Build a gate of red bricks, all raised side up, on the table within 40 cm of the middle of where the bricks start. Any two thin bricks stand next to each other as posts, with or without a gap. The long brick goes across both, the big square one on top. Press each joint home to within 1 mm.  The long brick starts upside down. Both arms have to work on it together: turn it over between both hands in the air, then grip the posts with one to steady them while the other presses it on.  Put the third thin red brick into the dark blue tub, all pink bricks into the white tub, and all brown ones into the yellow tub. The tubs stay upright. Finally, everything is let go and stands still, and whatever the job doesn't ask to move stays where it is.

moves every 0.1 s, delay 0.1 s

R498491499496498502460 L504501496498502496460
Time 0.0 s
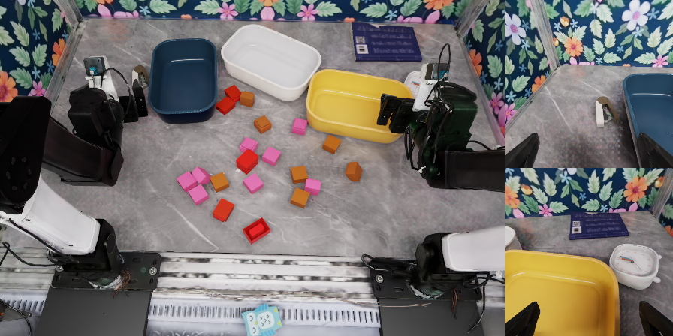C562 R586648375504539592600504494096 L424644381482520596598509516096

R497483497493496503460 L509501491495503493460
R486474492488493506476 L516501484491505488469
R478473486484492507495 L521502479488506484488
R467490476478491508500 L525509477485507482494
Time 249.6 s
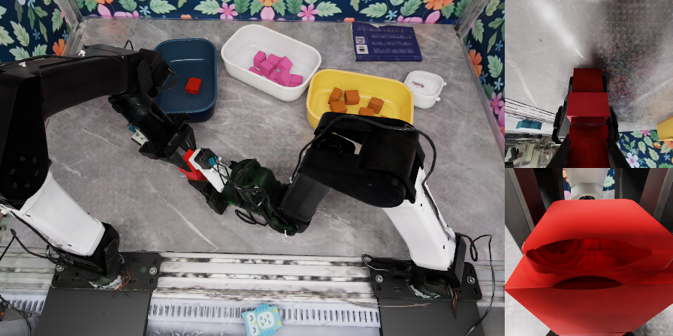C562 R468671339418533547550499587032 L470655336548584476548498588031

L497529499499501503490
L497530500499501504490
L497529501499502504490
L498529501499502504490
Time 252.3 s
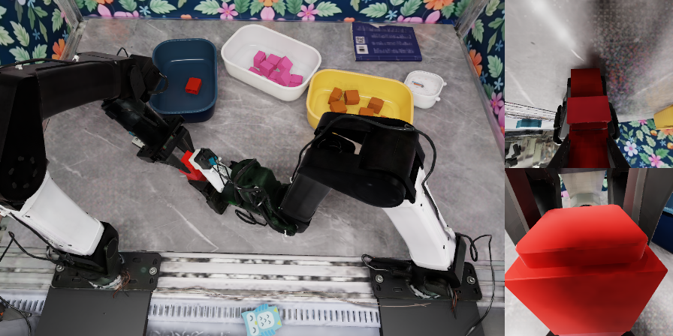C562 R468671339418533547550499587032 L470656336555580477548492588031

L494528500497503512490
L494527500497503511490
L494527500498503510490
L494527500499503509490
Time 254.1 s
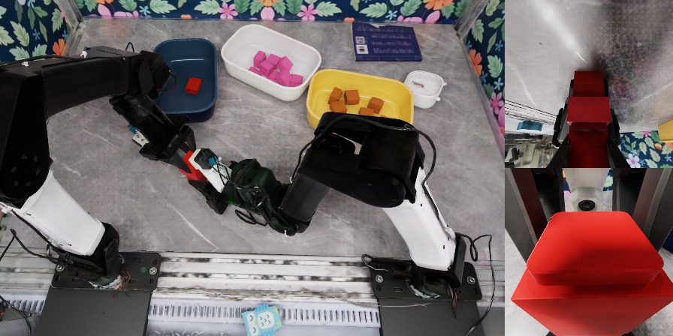C562 R468671339418533547550499587032 L470656336548584475548499588033

L498504501500500503514
L497504501
L497503501
L498502501
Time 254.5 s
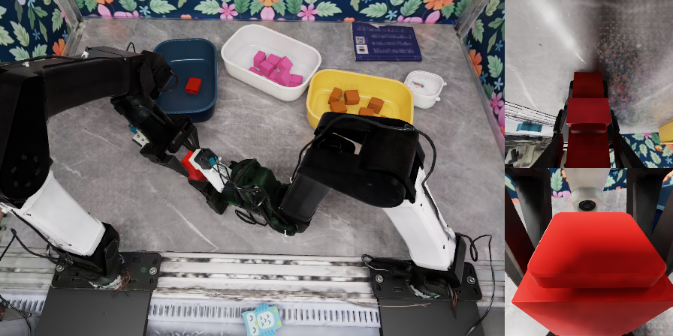C562 R468671339418533547550499587032 L470657336546585476548499588049

L499502500
hold
L498486501
L496470501
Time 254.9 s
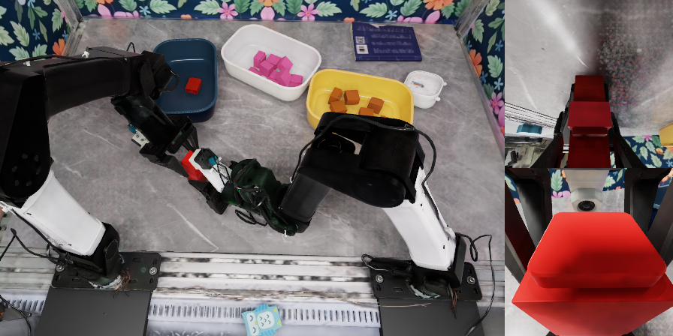C562 R468671339418533547550499587032 L469657336545586475548500588049

L496469502
L497464499
L497463494
L497470494
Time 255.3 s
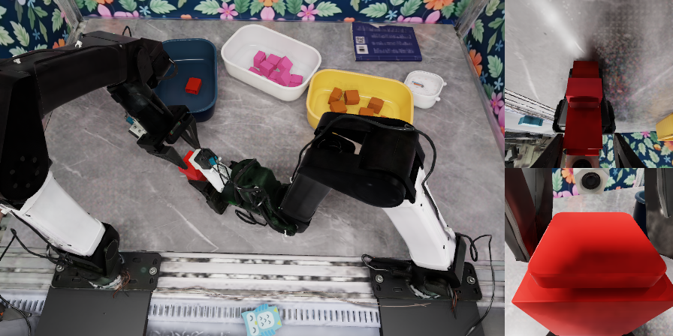C562 R468671339418533547550499587032 L470649337545586475548501588049

L498479495
L497489495500501499460
L498492497500501499460
L498492499501501499477
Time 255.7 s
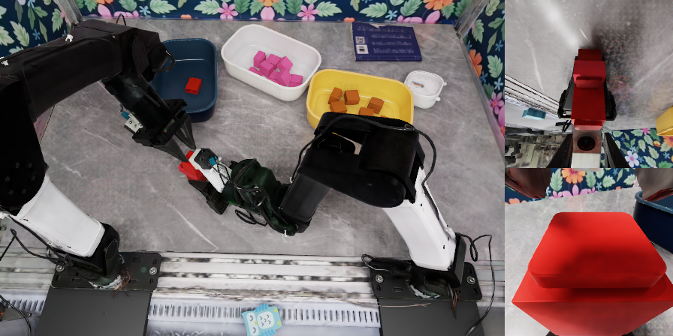C562 R468671339418533547550499587032 L469645336545586474548502588021

L499492500
L499493500
L499494501
L500496500
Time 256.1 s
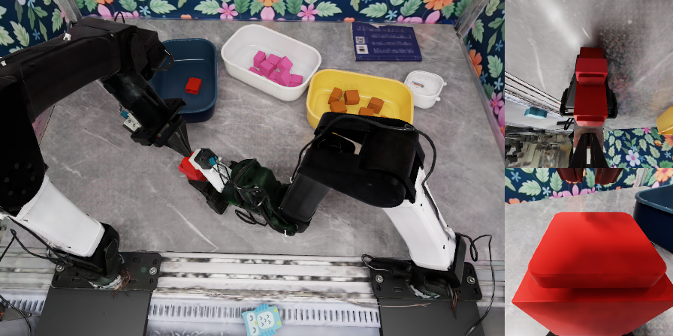C562 R468671339418533547550499587032 L469644336545585474549501587006

L500498501
L502507500
L503514499
L498521499500500504500
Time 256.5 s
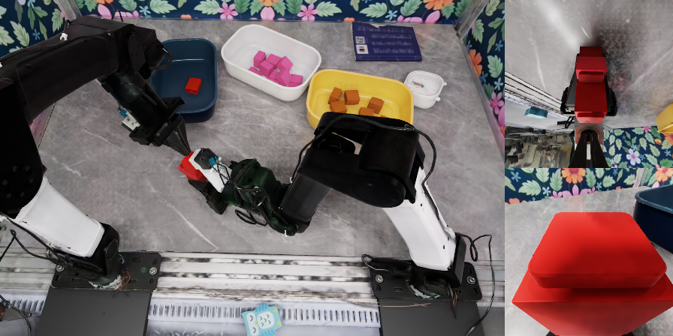C562 R468671339418533547550499587032 L469644336545586475549500587006

L493525499499501507500
L488526501500501510500
L486527502499501511500
L489524500498500509500
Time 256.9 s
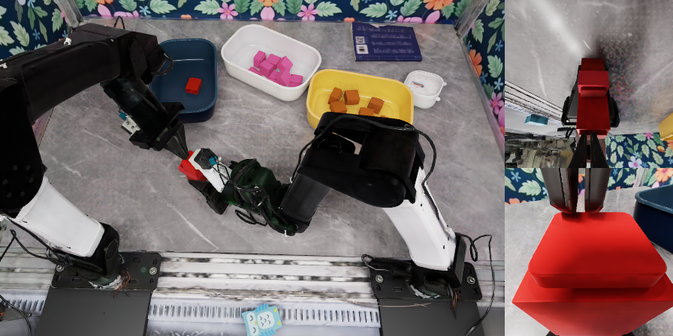C562 R468671339418533547550499587032 L467648336542588475549501587006

L493520500498500507500
L493520500498500507500
L493520500498500507500
L500509500498500501500
L507499500498499496500
L508488500498499495500
L508479500499499494500
R500500500500500500531 L507482500499499495500
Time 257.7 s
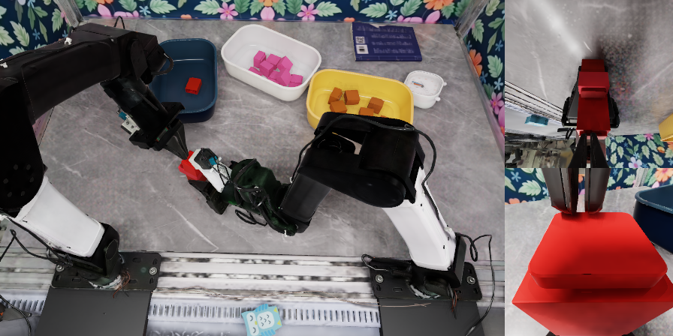C562 R468671339418533547550499587032 L467646336542587475549501587006

R500500500500500500531 L505489497498500497500
R500499500500500501518 L503497495497500498500
R499497500 L502500497
R499497500 L502500498
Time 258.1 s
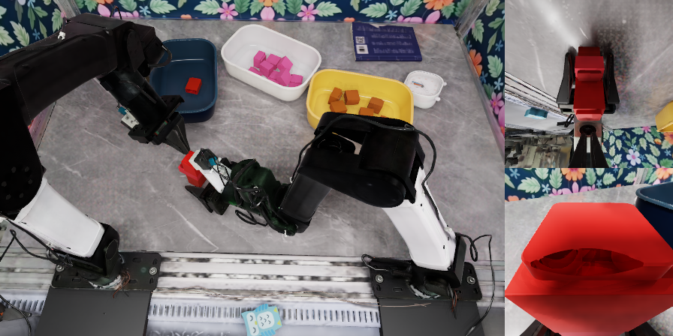C562 R468671339419534547550499587061 L469643336545586475549500587006

R500497501 L502501499
R500497501 L488498507501499503534
R499497500 L475496514503499506534
R510493495 L467495518504500508518
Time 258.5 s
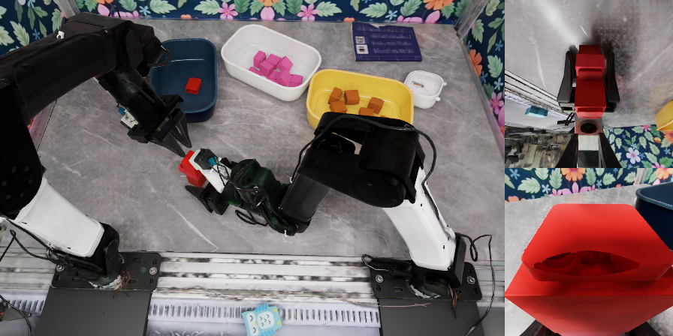C562 R468671339418534547550499587061 L467642337545586476548499587030

R520489489 L465498516503501510500
R524482487 L476503507500503509500
R520473489 L486505501498503507500
R512469493 L493506498498503505500
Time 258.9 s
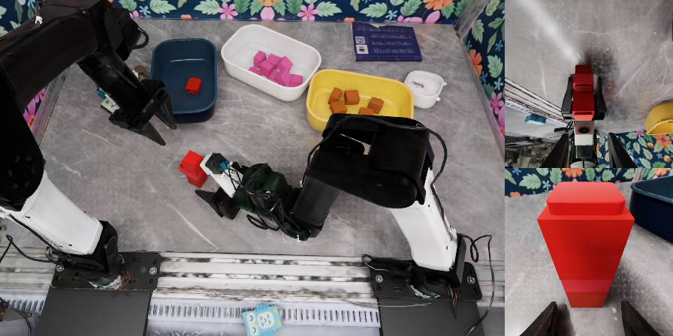C562 R475671336419535547550500587061 L460639343541589481547497588039

R509472494 L495505498498502503500
R507482494 L496505499499501503500
R507487494 L497505500
R505490495 L497504500
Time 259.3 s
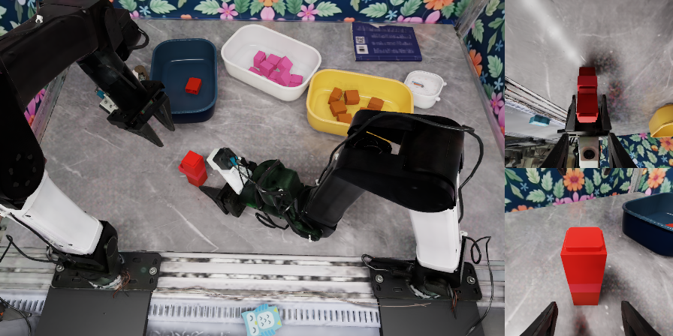C562 R478663334418531547550500587061 L458640342539590480549499587039

R504488495 L498504500
R504488495 L499502500
R504488495
R504489495
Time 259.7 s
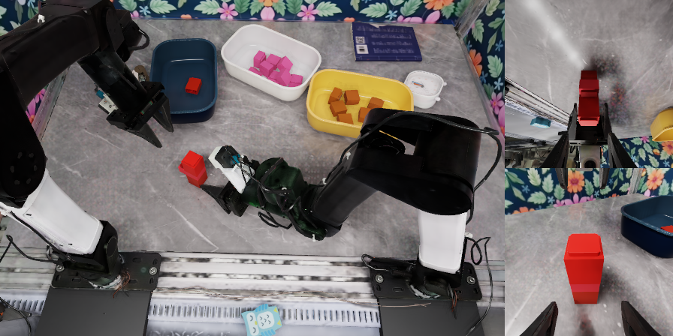C562 R479660334418531547550500587061 L458640342537591479549500587039

R503492495
R502495496
R502497496
R502497497
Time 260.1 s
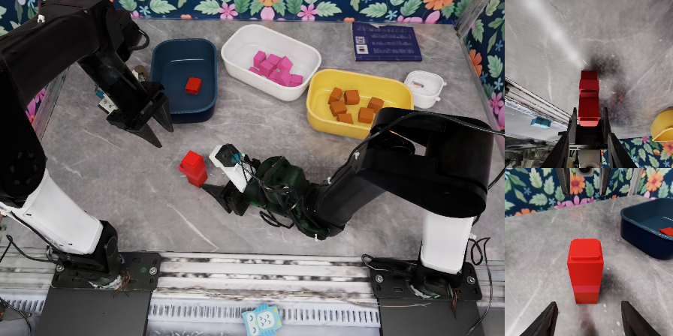C562 R479659333418532547550500587061 L458640342537591479549500587039

R502496497
R501496497
R501496498
R501498499
